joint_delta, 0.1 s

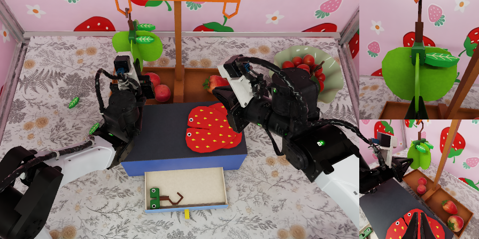R joints 26 73 66 -20 -18 -10, 336 -84 305, 63 65 -43, 72 -69 1, 6. L joints -32 105 52 51 -30 -6, 472 114 219, 100 -2 -2, -2 -99 10, 3. Camera 5 -6 867, 43 1 -90, 0 -100 -1

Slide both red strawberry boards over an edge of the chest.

R500500500500500500499 L505520473540499545497
